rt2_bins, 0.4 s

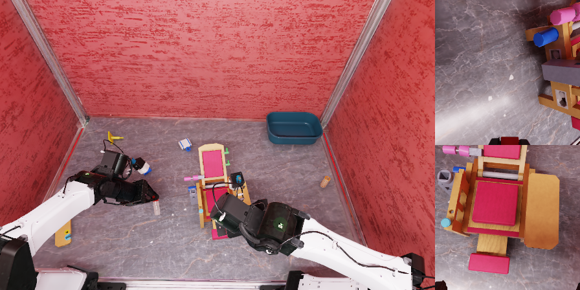R 174 -123 227, 61 13 -78, 26 -97 4, 88. L 267 142 117, 22 -60 -77, -11 -80 59, 11. Camera -117 -55 872, 63 -1 -78, 1 -100 2

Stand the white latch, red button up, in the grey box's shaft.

0 128 128 128 128 128 128 0 131 108 142 121 83 91 254
